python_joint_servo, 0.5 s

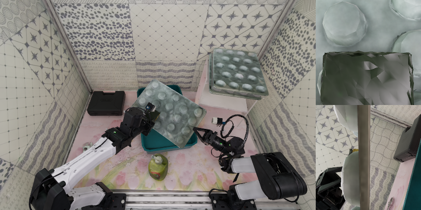R joints 9 83 11 83 -48 76, 282 -137 205, 56 82 12, 36 -11 -93, 4. L joints -36 70 54 -15 -9 9, 325 99 237, 76 -39 -52, -55 -82 -18, 51. Camera -119 55 884, 64 0 -77, 0 -100 0
right.servo_j([0.156, 1.446, 0.188, 1.446, -0.831, 1.335])
right.gripper.move(0.004)
left.servo_j([-0.633, 1.215, 0.939, -0.270, -0.149, 0.155])
left.gripper.move(0.051)

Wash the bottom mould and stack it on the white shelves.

right.servo_j([0.159, 1.434, 0.186, 1.484, -0.830, 1.331])
right.gripper.move(0.000)
left.servo_j([-0.904, 1.259, 0.934, -0.245, -0.377, -0.006])
left.gripper.move(0.047)
